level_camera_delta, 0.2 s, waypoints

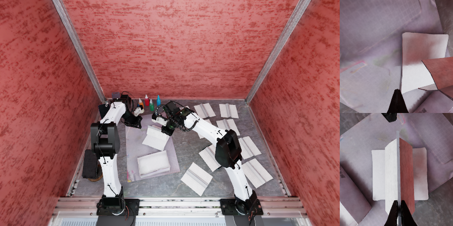R -29 777 496, -46 87 16, 38 3 92, 3. L -181 809 545, 39 92 5, 87 -35 -35, 0. Camera 891, 1 77 63, 100 -1 0

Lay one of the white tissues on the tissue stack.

R502498499500501500497 L500500501499500500500
